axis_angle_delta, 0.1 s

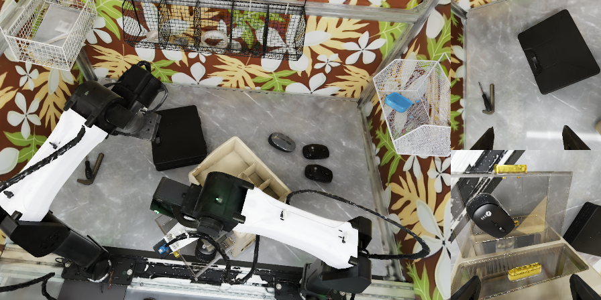R 101 8 254, 23 15 -96, 69 67 27, 80. L 316 198 305, 51 17 -84, -6 -97 -23, 66. Camera -91 -46 887, 52 2 -86, 9 -100 3

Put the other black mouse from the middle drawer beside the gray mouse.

right position: -1.5 0.1 -2.6; rotation: -0.63 0.48 0.61 7.6; gripper: 8.1
left position: 0.0 0.0 0.0; gripper: 6.6
